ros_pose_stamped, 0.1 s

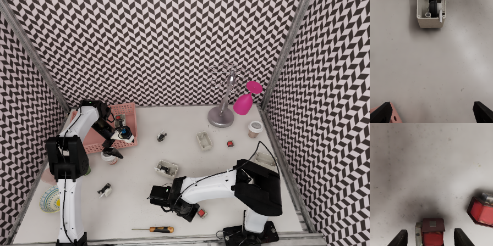R 119 -75 25, 13 -11 -99, -66 -75 0, 52. L 398 155 98, -29 -54 -79, -88 48 -1, 87. Camera -147 -36 874, 64 -9 -76, -14 -99 0
right_pose: {position: {x: 0.1189, y: -0.0754, z: 0.0249}, orientation: {x: 0.933, y: -0.350, z: 0.081, w: 0.029}}
right_gripper: {position: 0.0518}
left_pose: {position: {x: 0.3976, y: 0.1545, z: 0.0979}, orientation: {x: 0.483, y: -0.815, z: 0.167, w: 0.275}}
left_gripper: {position: 0.0875}

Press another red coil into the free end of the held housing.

right_pose: {position: {x: 0.1188, y: -0.0754, z: 0.0249}, orientation: {x: 0.933, y: -0.350, z: 0.081, w: 0.030}}
right_gripper: {position: 0.0119}
left_pose: {position: {x: 0.3941, y: 0.1548, z: 0.1007}, orientation: {x: 0.483, y: -0.814, z: 0.163, w: 0.277}}
left_gripper: {position: 0.0876}
